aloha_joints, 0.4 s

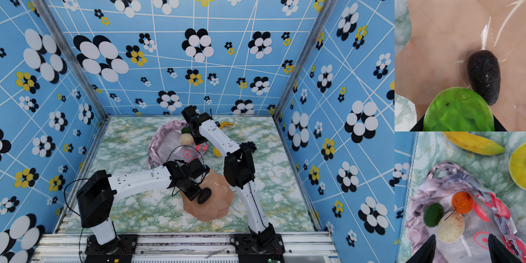R joints 32 134 129 -62 17 97, 486 -59 124, 46 -6 -89, -84 -37 -40, 64. L joints -59 102 74 -45 -1 -9, 203 -30 82, 15 -24 -96, -77 -64 4, 60. Camera -116 -48 888, 64 0 -77, 0 -100 0
[-1.031, 1.781, 1.292, -0.777, -0.017, -0.151, 0.65, 0.561, 2.346, 2.243, -1.084, 0.296, 1.701, 0.69]

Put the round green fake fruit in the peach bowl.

[-1.031, 1.778, 1.257, -0.741, -0.027, -0.142, 0.20, 0.562, 2.399, 2.287, -1.093, 0.334, 1.706, 0.69]
